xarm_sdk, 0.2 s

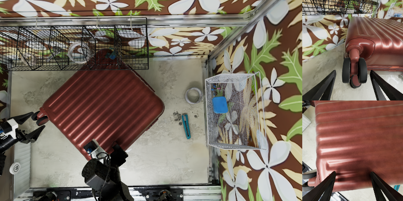R 301 -62 259, 41 31 -86, 60 -80 0, 77. L 422 270 199, 63 -69 -36, -72 -69 6, 76. Camera 449 -241 933, 7 0 -100, -2 -100 0
right.set_servo_cartesian([301.0, -61.9, 259.4, -179.8, -31.2, 36.6])
right.set_gripper_position(718)
left.set_servo_cartesian([421.6, 269.9, 198.6, 170.5, -68.8, -37.1])
left.set_gripper_position(713)

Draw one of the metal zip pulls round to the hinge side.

right.set_servo_cartesian([298.6, -64.8, 250.6, -180.0, -31.1, 36.5])
right.set_gripper_position(710)
left.set_servo_cartesian([428.7, 261.8, 192.4, 170.2, -68.7, -37.0])
left.set_gripper_position(714)
